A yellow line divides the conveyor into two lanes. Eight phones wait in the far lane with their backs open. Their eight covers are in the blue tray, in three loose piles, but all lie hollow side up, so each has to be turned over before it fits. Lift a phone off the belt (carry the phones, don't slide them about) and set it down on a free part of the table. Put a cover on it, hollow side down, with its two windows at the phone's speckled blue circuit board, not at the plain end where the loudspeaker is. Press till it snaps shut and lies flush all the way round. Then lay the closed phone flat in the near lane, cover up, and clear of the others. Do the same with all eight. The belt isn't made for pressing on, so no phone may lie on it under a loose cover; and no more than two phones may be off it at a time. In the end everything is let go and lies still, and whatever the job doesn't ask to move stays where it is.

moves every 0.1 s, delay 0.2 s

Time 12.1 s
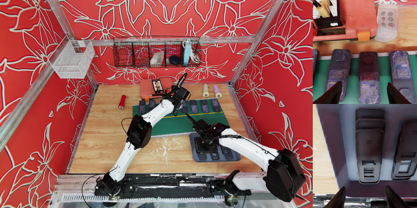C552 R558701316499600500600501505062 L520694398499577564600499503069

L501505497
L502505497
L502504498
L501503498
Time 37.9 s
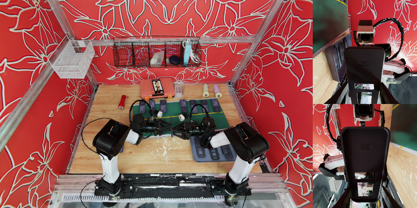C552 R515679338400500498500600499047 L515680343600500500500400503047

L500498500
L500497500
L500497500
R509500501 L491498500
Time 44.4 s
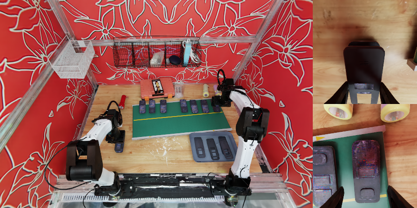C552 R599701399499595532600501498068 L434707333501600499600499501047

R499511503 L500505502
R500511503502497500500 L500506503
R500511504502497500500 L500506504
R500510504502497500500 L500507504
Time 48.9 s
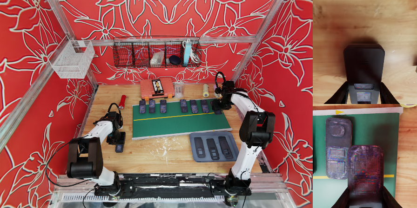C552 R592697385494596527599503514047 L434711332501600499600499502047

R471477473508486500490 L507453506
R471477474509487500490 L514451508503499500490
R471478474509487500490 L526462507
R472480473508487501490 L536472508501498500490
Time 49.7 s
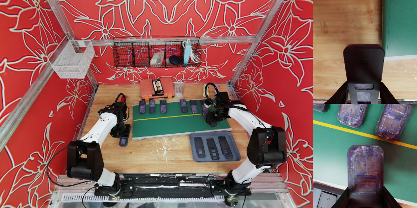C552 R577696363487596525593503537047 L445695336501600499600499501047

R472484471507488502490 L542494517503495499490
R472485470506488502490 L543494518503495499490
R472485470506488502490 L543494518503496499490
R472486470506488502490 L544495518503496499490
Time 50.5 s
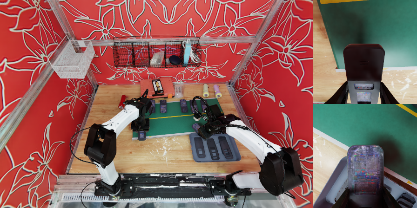C552 R558694340479595523578502562047 L473695346500600499600500505047

R468491472503486501490 L543495514501497500490
R467492475503487501490 L543495514
R466493479504486502490 L543495514
R465494482504486502490 L542496512501497500490
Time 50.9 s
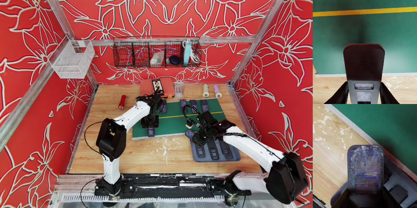C552 R547694330475595519566503575047 L487695352500600500600500507047

R462494488504484502490 L541496511
R458495493504483502490 L541496510
R455496498504481502490 L538497509
R450492502505479505490 L533499507500498501490
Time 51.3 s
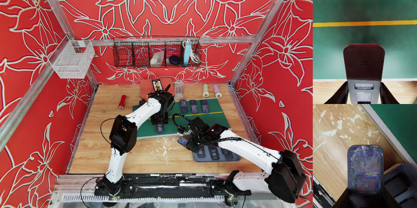C552 R537697323473596512552504586047 L501695357501600501600499508047

R450491503506476506490 L526502504
R451493501505474507490 L522503502
R456496499504476506490 L517505501
R459498498504479506490 L515506500
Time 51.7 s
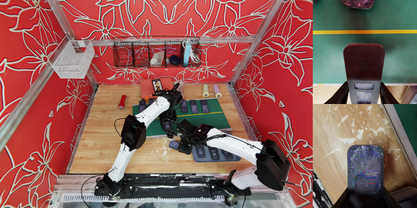C552 R525699322472596506532504595047 L511697361501600501600499510047

R466499498504483506490 L511506499
R470500498504486506490 L510506499
R476500499503489506490 L508506499500500500490
R479500499503490506490 L509505500
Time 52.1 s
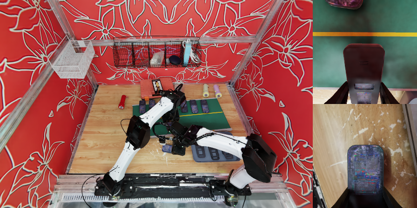C552 R517704320471596501515504599047 L513699361500600500599500511047

R482499500503492506490 L509505501
R484499499503492506490 L510505501
R486500498502493505490 L511505501
R489501497502493504490 L512506502
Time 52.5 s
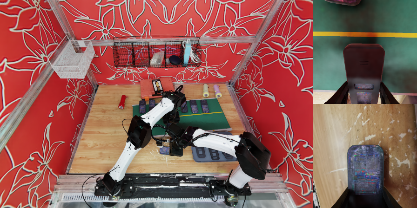C552 R513707319468595500508503600047 L514702361499600498599501512047

R490502496501494503490 L511505502
R491502496501494503490 L510503502
R491503496501494503490 L509501501
R491503496501494503490 L509500501
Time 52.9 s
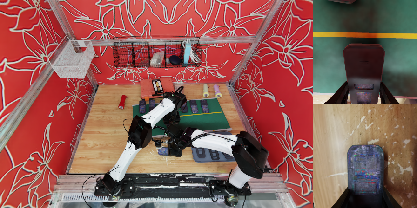C552 R512709319468595499503502600047 L514703361499600498599501512047

R492500496501495503490 L509500501
R493497497501496503490 L508500500
R493495498501497503490 L507500500
R494495498500498503490 L505499501
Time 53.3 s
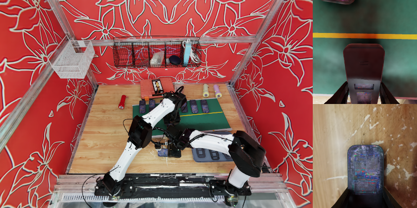C552 R511711318468595498500502600047 L515704361499600499599501511047

R494495498500498503490 L503499502
R494495497500498503490 L501499502
R495495498500498502490
R496495499
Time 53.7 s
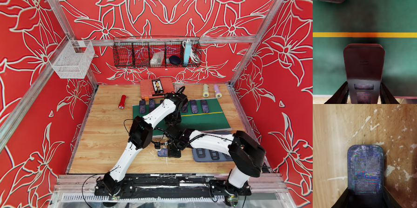C552 R511711318467594497499502600047 L517704362500600500599500510047

R498496500
R498496501
R498496501
R499496501
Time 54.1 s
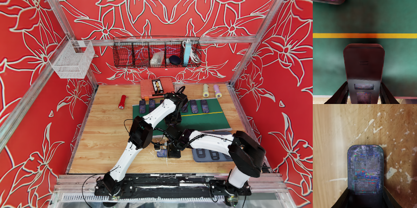C552 R510711317466594497498503600047 L517704362500600500599500510047

R499496502
R499496502
R499496502
R499497501
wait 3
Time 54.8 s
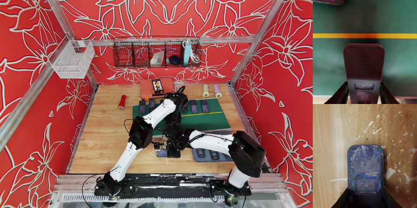C552 R510710318466594497498503600047 L517703362500600500599499510047

R500501501 L499502499499500500490
R500504501 L499504498
R500506501 L499505497
R500507501 L499507497
R500509500 L500506497
R501511500 L501502499
R502513499 L501501499500500499516
R503515498 L501501500500500499516
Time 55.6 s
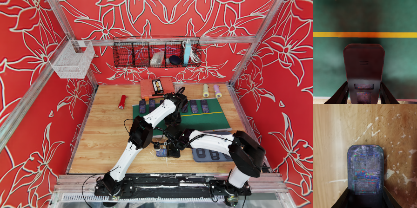C552 R509710318465594498498502600047 L516705361499600499599501510047

R504517497 L501501500500500499514
R505519497
R505518497 L501493499501500499500
R505518496 L500485499502500500500
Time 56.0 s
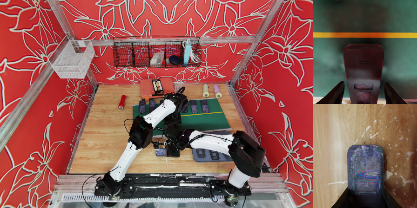C552 R508710319463593498498501600047 L517705361500600500599500510061

R506517496498500497521 L496472498505500500500
R506516496498500497521 L492460497507500500500
R506516496498500497519 L485455494506500494500
R506516496498500497500 L478454490505501488500
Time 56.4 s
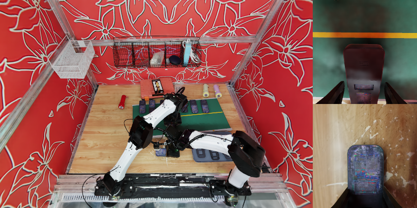C552 R508711319463593499498500600057 L516704361499600500599501511061

R506506496498502497500 L473461489503501482500
R504492497498503497500 L475467494503502477500
R503474499499505498500 L480474499503503477500
R502459500499507499500 L487479498503504478500
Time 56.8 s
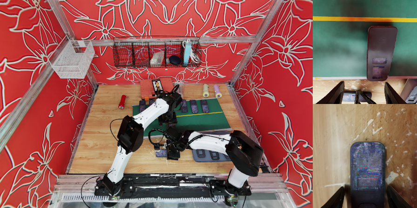C552 R509713318465594497498502600066 L508694355507600501599493512061

R508451502500508500500 L494481498503505480500
R517450503500510500500 L495482497503506482500
R524463502499516497500 L497482498503505484500
R525476502497522494500 L496482498504505486500
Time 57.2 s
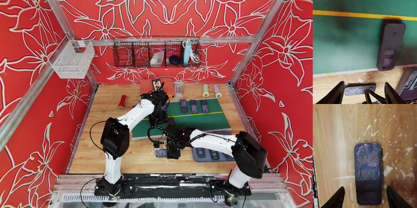C552 R510703317465594497502504600066 L499690353525597500596476514061

R527485505496527493500 L497483498504505488500
R528487507496530493500 L498484498503504489500
R531486508497531494500 L498485499503504490500
R535487508498532494500 L498486498503504491500
